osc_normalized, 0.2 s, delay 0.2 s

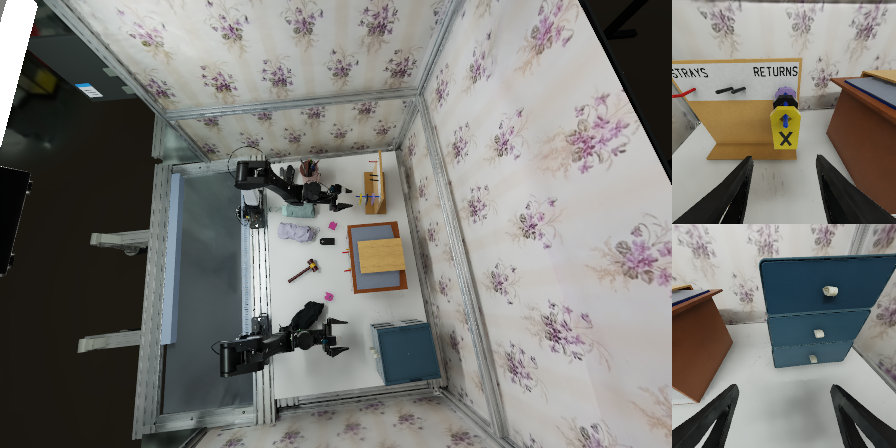R 368 -310 124, 98 -8 -20, -9 -100 -3, 89. L 455 260 149, 98 -9 -18, -9 -100 0, 63. Camera 352 -168 1279, 3 27 -96, 99 -11 0

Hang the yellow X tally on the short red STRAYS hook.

[0.000, 0.000, 0.000, 0.000, 0.000, 0.000, -1.00, 0.082, -0.010, -0.020, 0.000, 0.000, 0.000, -0.38]
